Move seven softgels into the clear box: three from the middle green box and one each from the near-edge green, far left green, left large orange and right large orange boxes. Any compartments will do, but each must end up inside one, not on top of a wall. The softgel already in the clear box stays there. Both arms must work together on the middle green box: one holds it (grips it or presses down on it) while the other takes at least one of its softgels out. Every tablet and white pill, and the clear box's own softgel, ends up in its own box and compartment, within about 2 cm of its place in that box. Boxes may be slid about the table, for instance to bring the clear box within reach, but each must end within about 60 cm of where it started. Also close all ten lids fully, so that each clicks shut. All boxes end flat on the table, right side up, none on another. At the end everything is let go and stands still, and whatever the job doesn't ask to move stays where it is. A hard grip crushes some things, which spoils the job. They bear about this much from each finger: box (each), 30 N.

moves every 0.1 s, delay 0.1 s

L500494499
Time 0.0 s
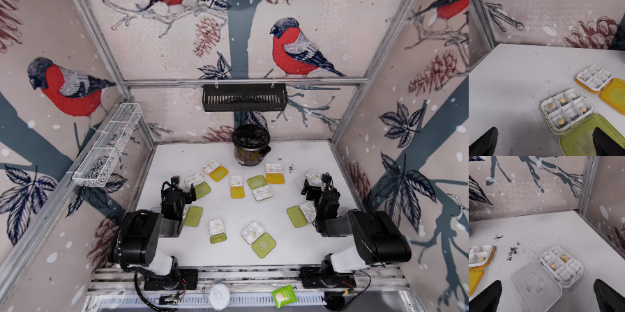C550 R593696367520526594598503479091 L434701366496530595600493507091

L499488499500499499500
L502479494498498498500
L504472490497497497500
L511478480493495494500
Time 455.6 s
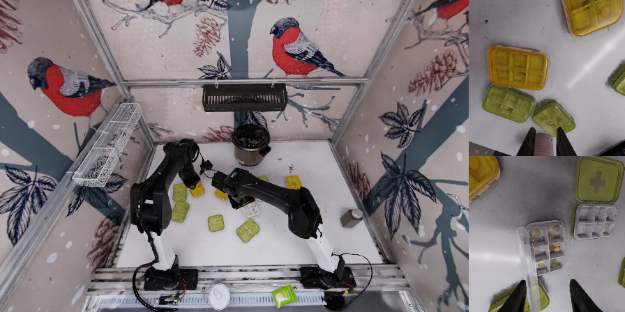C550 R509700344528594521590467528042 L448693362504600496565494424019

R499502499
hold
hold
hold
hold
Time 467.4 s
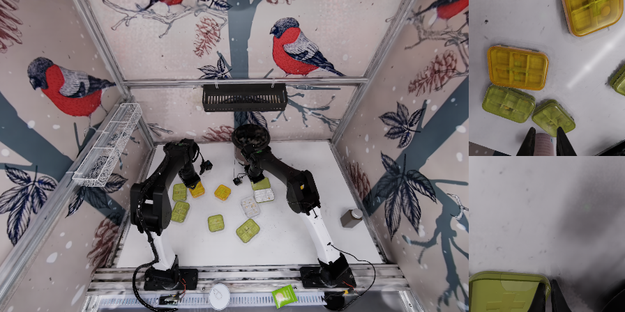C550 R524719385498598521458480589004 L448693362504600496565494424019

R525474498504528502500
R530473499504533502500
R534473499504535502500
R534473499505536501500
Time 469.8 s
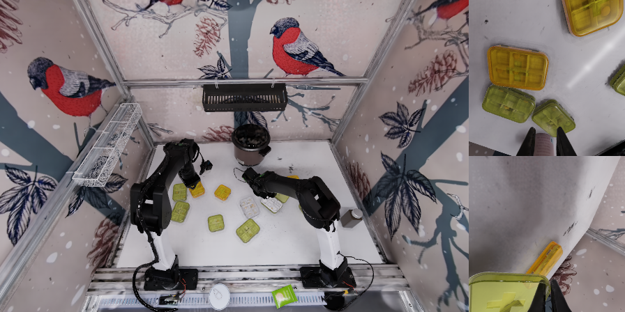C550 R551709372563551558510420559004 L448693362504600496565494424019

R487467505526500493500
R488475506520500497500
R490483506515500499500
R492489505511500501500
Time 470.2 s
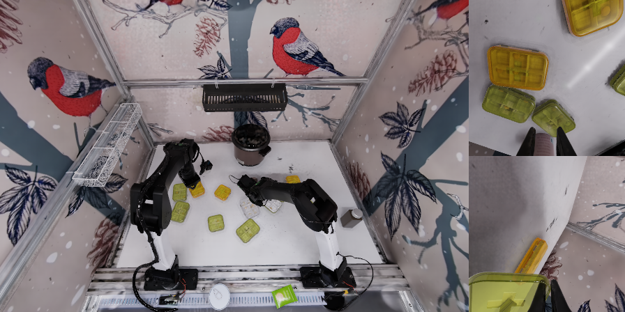C550 R549707372565538566503412547004 L448693362504600496565494424019

R493490506510500502500
R492490506508500503500
R492489506507500503500
R492489505506500503500
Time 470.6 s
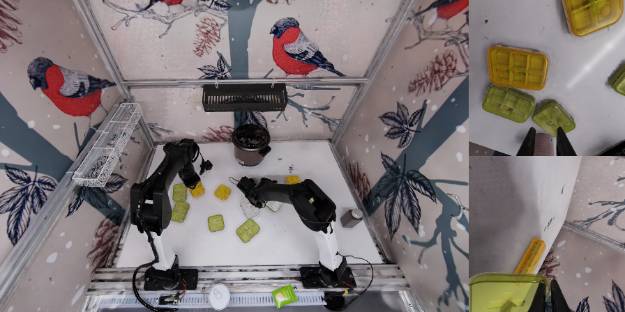C550 R549707372566534567502410544004 L448693362504600496565494424019

R492489505506499504500
R492489505506499504500
R492489505506499504500
R492489505505500504500
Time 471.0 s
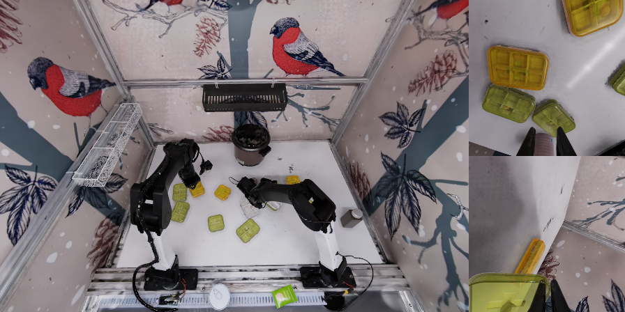C550 R549707372566534568502410543004 L448693362504600496565494424019

R493490504504500503500
R494490503504500503500
R496491503503500502500
R498493502
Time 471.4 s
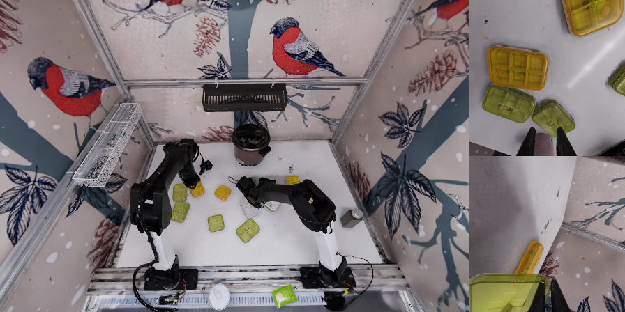C550 R547706372565533569503409541004 L448693362504600496565494424019

R499494502
R500494502
R500495501
R501496500
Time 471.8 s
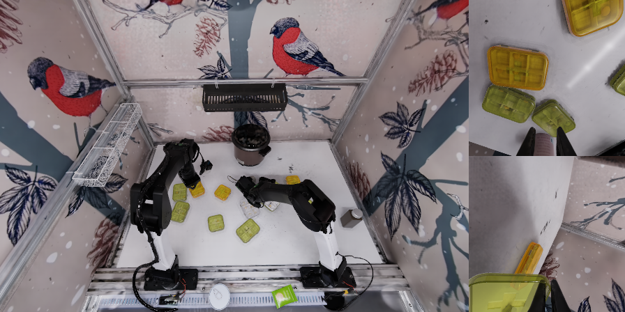C550 R547706373564533569504408540004 L448693362504600496565494424019

R501496500
R501496500
R501496500
R501497500
R501498500
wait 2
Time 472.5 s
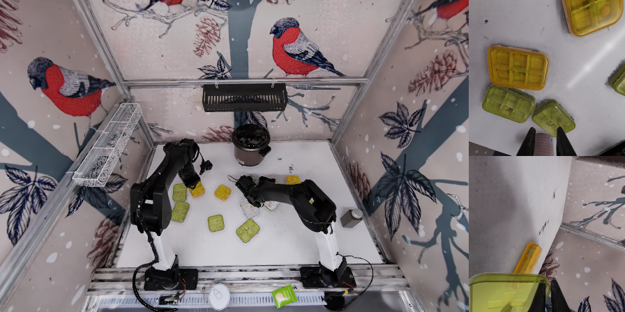C550 R547705373564533569505408539004 L448693362504600496565494424019

hold
R501500499499500499509
R501500499499500499509
R501500500500500499506
hold
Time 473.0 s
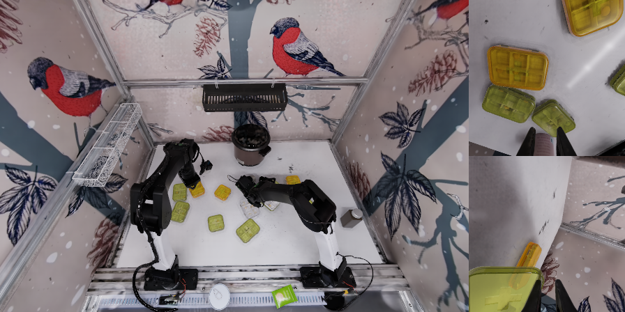C550 R547705373564533569505408540012 L448693362504600496565494424019

hold
hold
R498498497499499500530
R496496494499498500530
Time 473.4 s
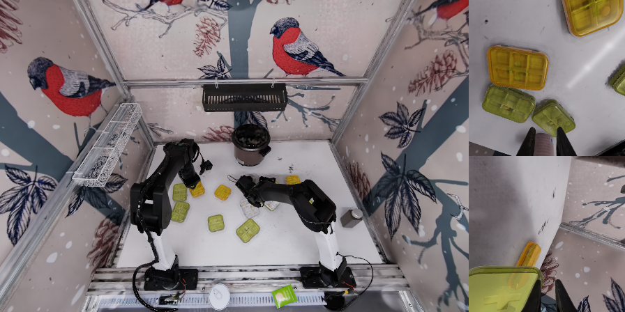C550 R547705373564533569504408539026 L448693362504600496565494424019

R491492488499496501516
R486490483498494502500
R488497483494494505500
R492506485490495509500
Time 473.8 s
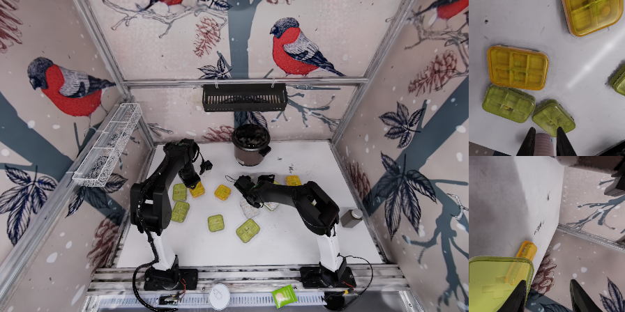C550 R543699370560533573505408538042 L448693362504600496565494424019

R498515489483496516500
R499521490478496522500
R500520490474497529500
R501519490471498533500
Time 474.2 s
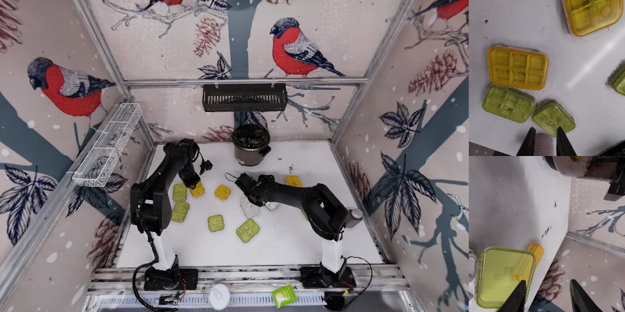C550 R543698369551552569520415549042 L448693362504600496565494424019

R500516490470498535500
R496512490470498537500
R494509490470498538500
R492507489470498538500
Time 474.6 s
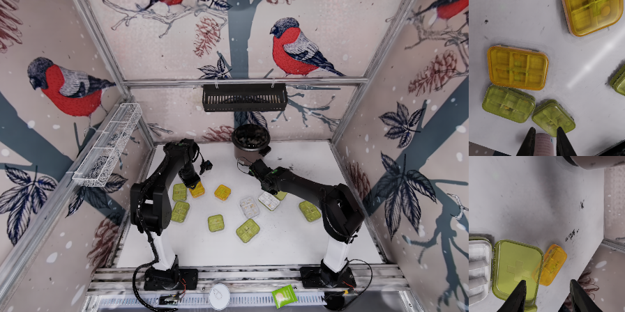C550 R547697369531580552546440565042 L448693362504600496565494424019

R492506488469497537500
R491505487469497537500
R492505487468497536500
R492508487467497536500
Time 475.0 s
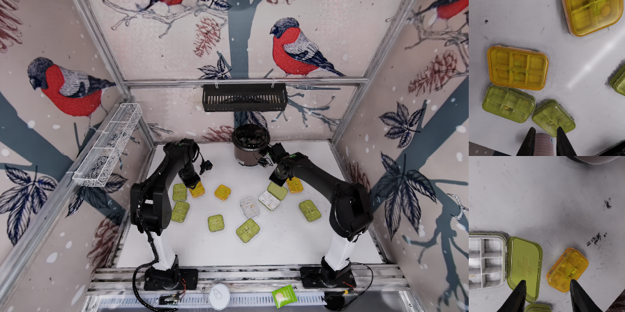C550 R551692372503594533564473572042 L448693362504600496565494424019

R493515487466497534500
R495517485465498532500
R496516484468498528500
R496513484471499524500
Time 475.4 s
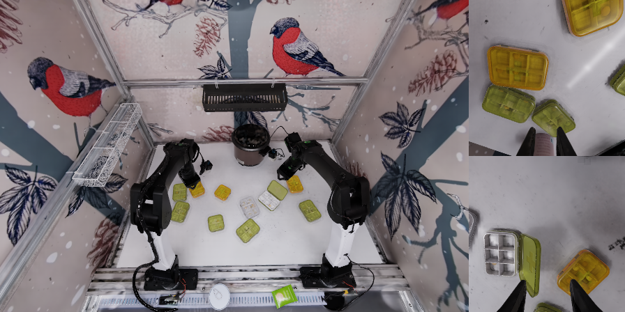C550 R556692374478597509569509572042 L448693362504600496565494424019

R495512483476499518500
R495512484480500513500
R493511485485499510500
R491510487488499509500
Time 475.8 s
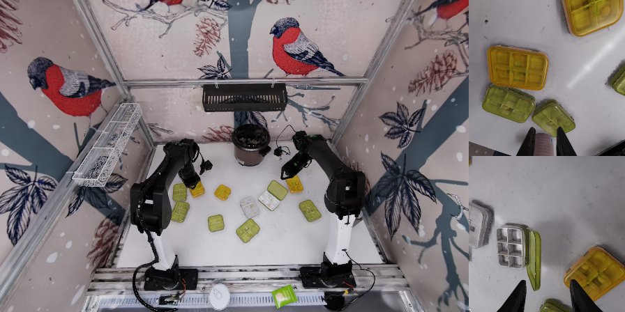C550 R559693373470595496569525568042 L448693362504600496565494424019

R489510490490499508500
R490510492492499508500
R490510494492499507500
R491511494493499507500
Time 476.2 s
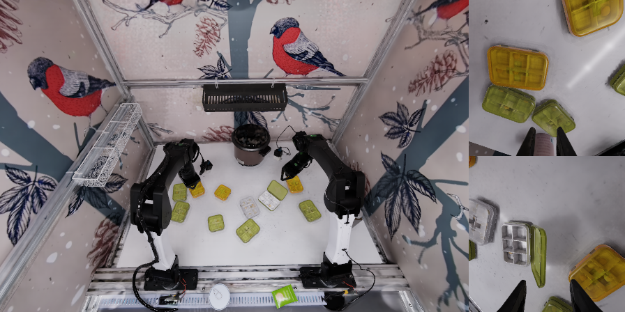C550 R558693372468594493568528568042 L448693362504600496565494424019

R492510495494500506500
R494505496496500505500
R496501497497500503500
R498501497
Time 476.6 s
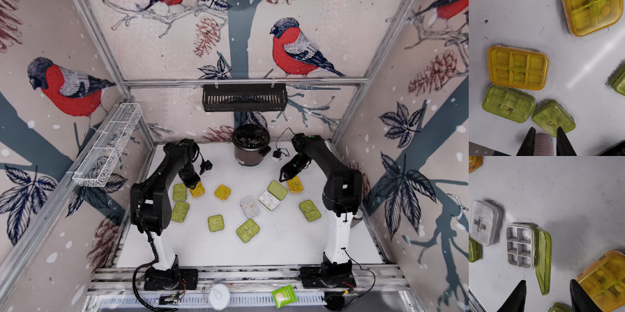C550 R556695372463592489566534567042 L448693362504600496565494424019

R499502498
hold
hold
hold
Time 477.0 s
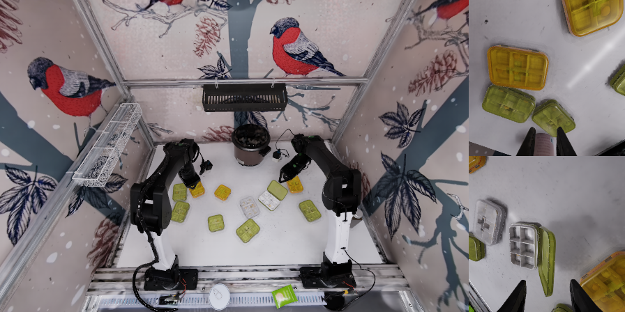C550 R556695371463592487566536566042 L448693362504600496565494424019

R501501499500504500500
R502503498500508500500
R501507496499510500500
R501505498501510500500
R497502501503506500500
R495502502503502500500
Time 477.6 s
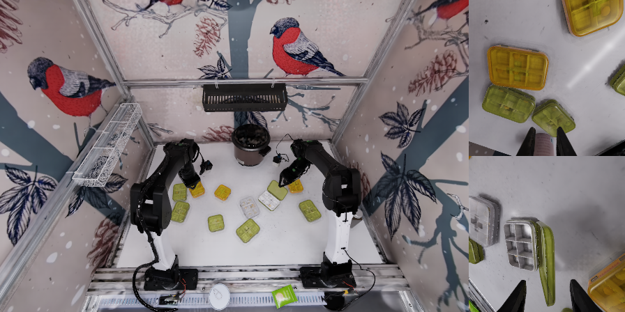C550 R557702368463591483571539559042 L448693362504600496565494424019

R493506501501500500500
R492511498498499500500
R490512495
R489514493497499499500
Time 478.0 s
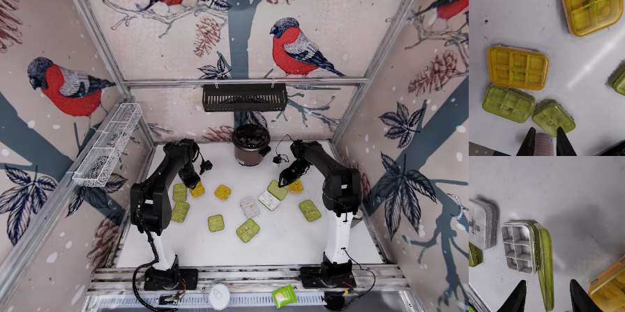C550 R556703368463591483570539559042 L448693362504600496565494424019

R489507492498498499500
R489500492500498500500
R489495491501498500500
R489492490502498500500
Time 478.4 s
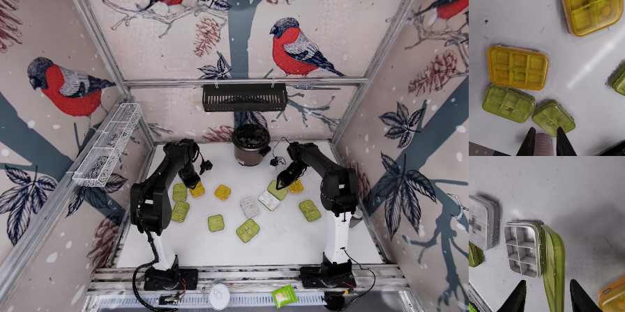C550 R553705365464591480569541560042 L448693362504600496565494424019

R488486491503498500500
R488481492505497501500
R487478490506497501500
R486478487506496501500
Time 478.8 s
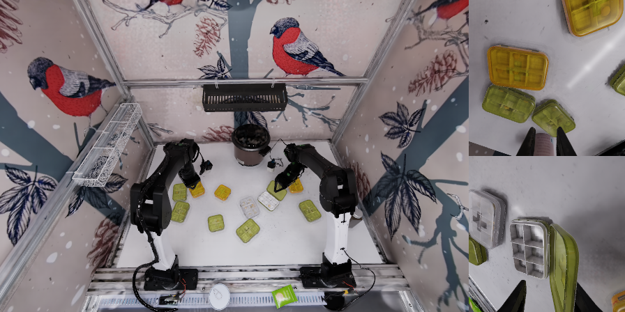C550 R550704363464591479567541562042 L448693362504600496565494424019

R484481485505496501500
R483484485504495501500
R486487488503496501500
R488490490503497500500
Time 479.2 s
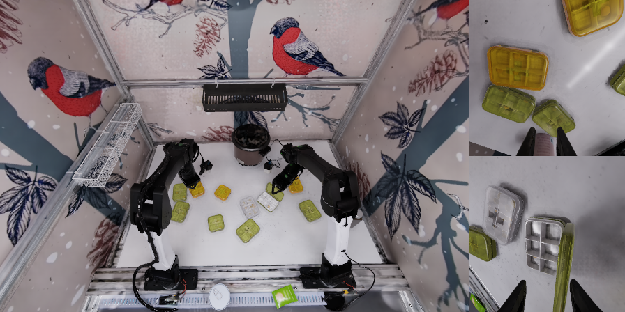C550 R546701358465591478563540567042 L448693362504600496565494424019

R493491493503499500500
R495490495
R497490498503501501500
R498490499504501501500
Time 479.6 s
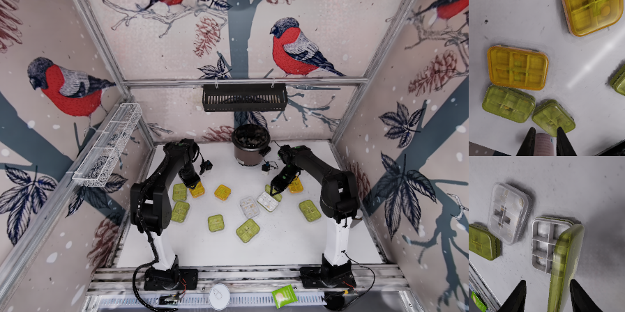C550 R545701357466591477562540568042 L448693362504600496565494424019

R498490499504501501500
R498490500504501501500
R497491501503500501500
R497495501
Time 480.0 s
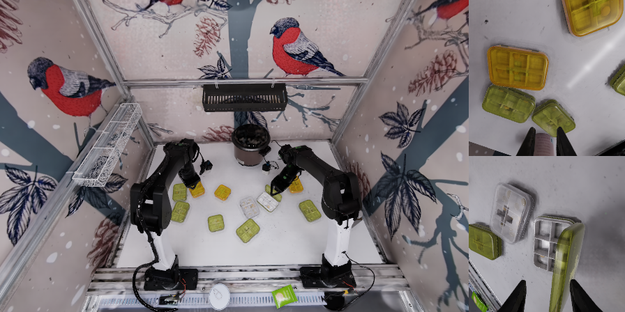C550 R545699356465591479562539568042 L448693362504600496565494424019

R498499501
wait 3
R497501499
R494501497
R487504491499497499500
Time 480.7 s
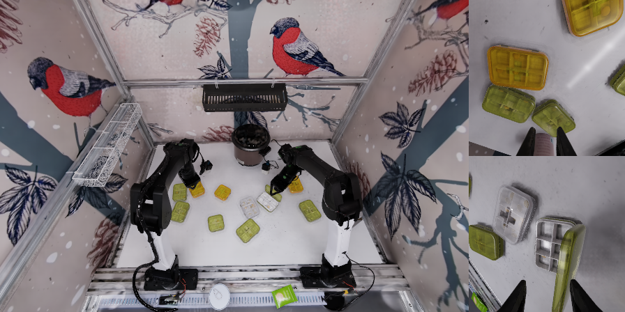C550 R544698356465591480562539569042 L448693362504600496565494424019

R482506485498495499500
R481511481496494498500
R483514480495494498500
R487519483494494497500
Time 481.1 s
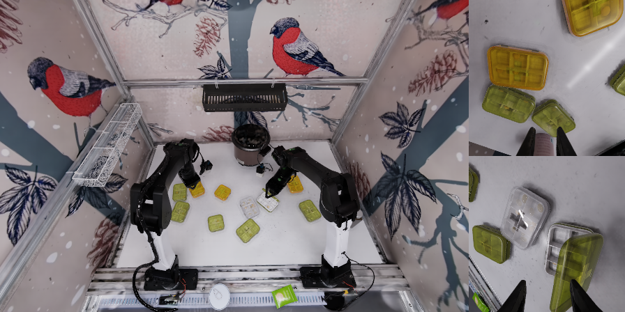C550 R537699352467591476557539572042 L448693362504600496565494424019

R490524484493495497500
R493528487491496496500
R497533489490497495500
R499532492490498495500
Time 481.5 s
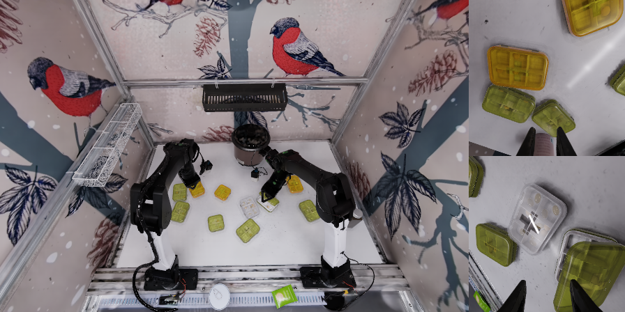C550 R533704349470591471554541573042 L448693362504600496565494424019

R500528494492499496500
R500521496494500497500
R501519497494500497500
R501518497495499497500
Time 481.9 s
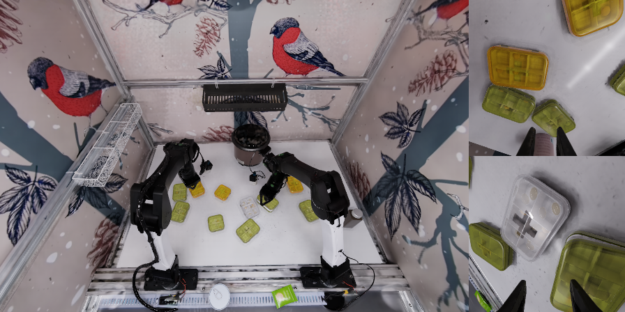C550 R533707348471590467555544571042 L448693362504600496565494424019

R502517497495499497500
R502513497496499497500
R502510498497499498500
R502510498498499498500
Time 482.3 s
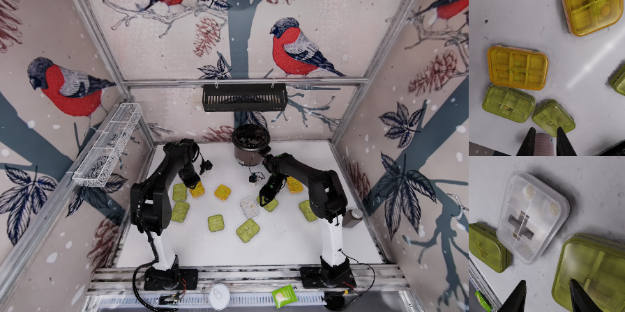C550 R533709348472589465555545571042 L448693362504600496565494424019

R502510498498499498500
R502509498498499498500
R502507499
R502506499
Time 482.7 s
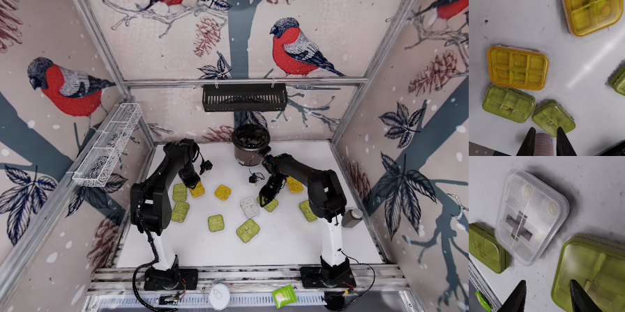C550 R533710347472589464555545570042 L448693362504600496565494424019

R502506499
R502506499
R502506499
R502506499
R502506499
R502505499
R502506499
R502506499
R502505499
R503499501
R504493503500500498500
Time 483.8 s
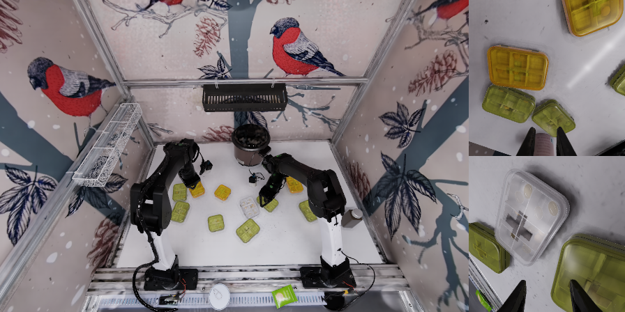C550 R533710347472589464555545570042 L448693362504600496565494424019

R507482505502500496500
R509472507505501494500
R507459503508502492500
R504449496509502490500
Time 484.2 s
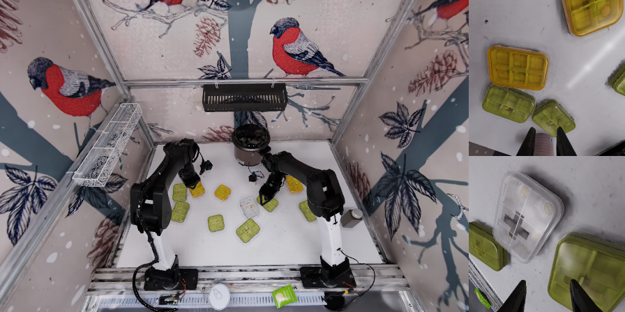C550 R533708350477591466556541572042 L448693362504600496565494424019

R500449491508502492500
R498448491508501496500
R502460493506502499500
R506470495504503499500
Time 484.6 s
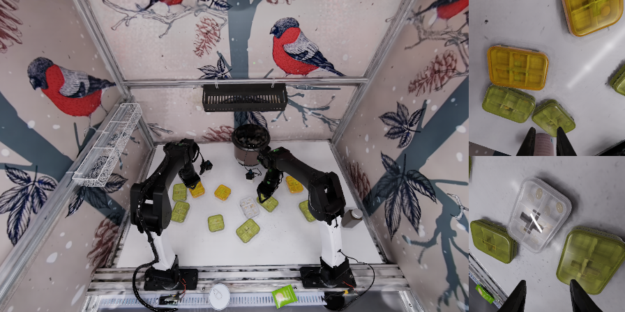C550 R531699348483594471556534575042 L448693362504600496565494424019

R506476497503503500500
R505478497503503500500
R504478498503503501500
R504478498503503501500
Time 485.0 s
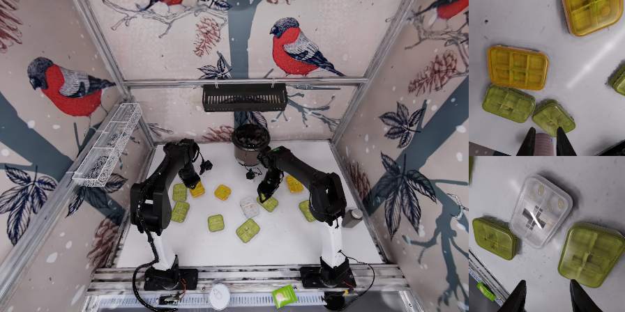C550 R532698347484594471558533575042 L448693362504600496565494424019

R503479499503502501500
R502484500503502501500
R501492501
hold
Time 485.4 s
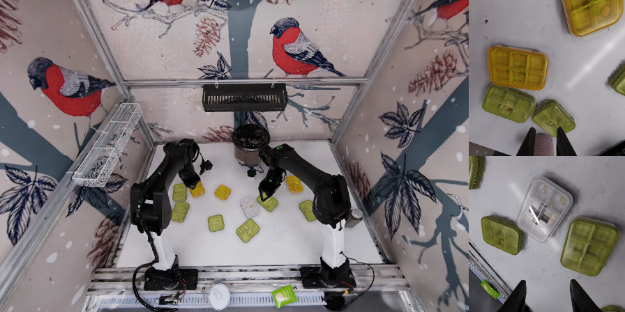C550 R532693347483595474558531575042 L448693362504600496565494424019

R501503501
R500503501
R500503500
R499503500
R500503500
R500503500
R500503500
R500503500
R500503500
R500503500
R499502501
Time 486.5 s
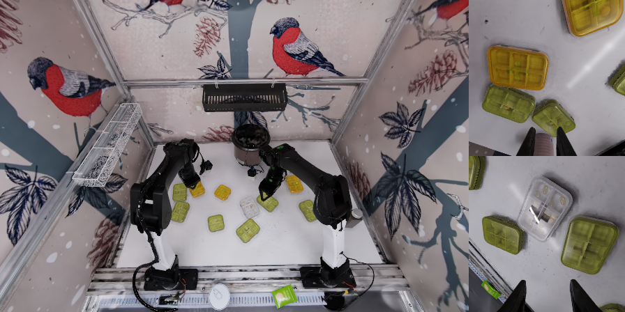C550 R532693346483595474559531575042 L448693362504600496565494424019

hold
hold
hold
hold
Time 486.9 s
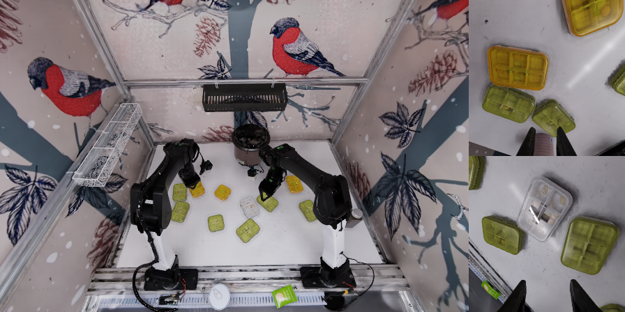C550 R532693347483595474559531575042 L448693362504600496565494424019

hold
hold
hold
hold
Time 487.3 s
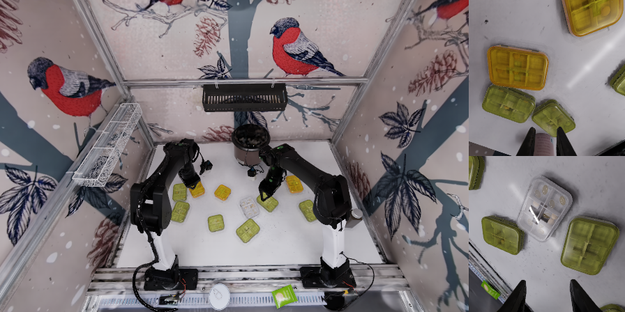C550 R532693347483595474559531575042 L448693362504600496565494424019

done
